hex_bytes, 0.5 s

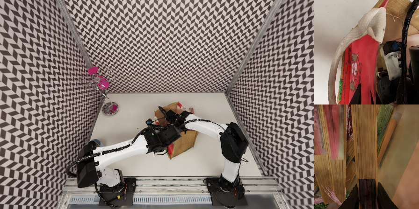R 146 790 411, 15 95 27, 73 -29 62, 26. L 25 679 350, 10 71 69, 74 -52 42, 12. Camera 872, -1 77 64, 100 1 0

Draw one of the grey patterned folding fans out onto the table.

8008007ED81380C805FFF800800800800800800FFF
